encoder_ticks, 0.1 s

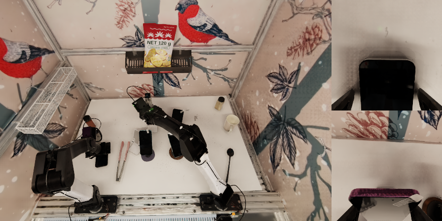R joints 44 137 125 -39 31 30, 489 53 148, 74 1 -67, 3 -100 2, 71. L joints 11 90 39 -21 1 0, 287 356 14, 29 5 -96, 18 -98 1, 92. Camera -120 -48 902, 63 0 -78, -2 -100 -2
2553,3610,3475,1609,2402,2391,71,2169,3069,2490,1804,2063,2043,92

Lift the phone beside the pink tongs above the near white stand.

2551,3604,3455,1638,2397,2391,56,2168,3080,2490,1804,2065,2041,56
